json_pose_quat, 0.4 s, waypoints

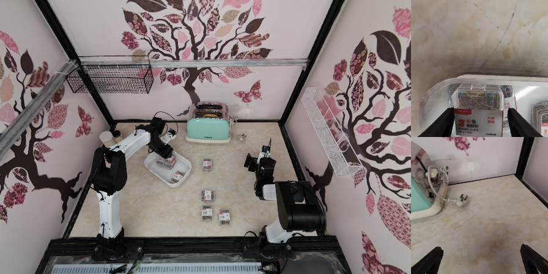R 391 -327 111, 93 -12 -35, -16 -98 -8, 93. L 445 161 77, 21 -15 -97, -58 -82 0, 60. Camera -129 -60 899, 64 0 -77, -1 -100 -1
{"right": {"position": [0.391, -0.327, 0.111], "rotation": [0.012, 0.818, -0.092, 0.568], "gripper": 0.093}, "left": {"position": [0.445, 0.161, 0.077], "rotation": [0.040, 0.945, -0.300, 0.122], "gripper": 0.060}}

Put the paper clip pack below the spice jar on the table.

{"left": {"position": [0.444, 0.164, 0.074], "rotation": [0.033, 0.948, -0.293, 0.119], "gripper": 0.061}}
